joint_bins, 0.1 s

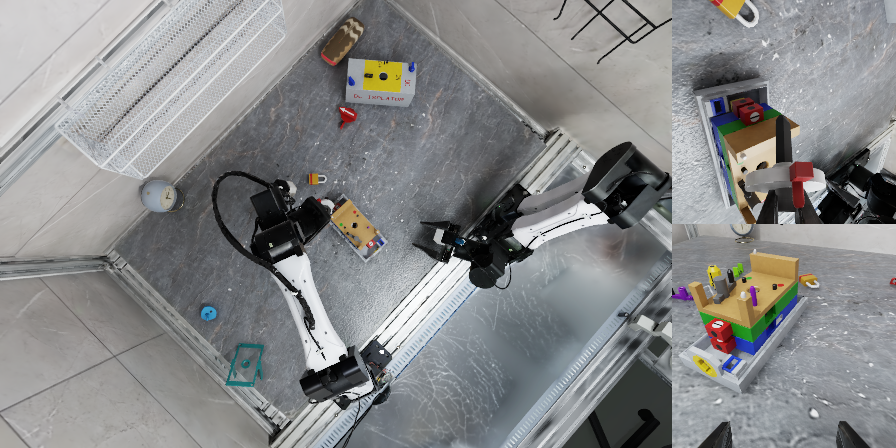R joints 90 74 7 24 61 39, 145 -90 72, 87 37 -32, 39 -92 0, 60. L joints -22 119 110 -70 33 -22, 370 49 167, -7 -57 -82, -5 -82 57, 11. Camera 289 91 928, 5 -5 -100, -73 -68 0

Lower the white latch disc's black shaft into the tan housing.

128 128 128 128 128 128 158 123 125 124 128 126 88 0
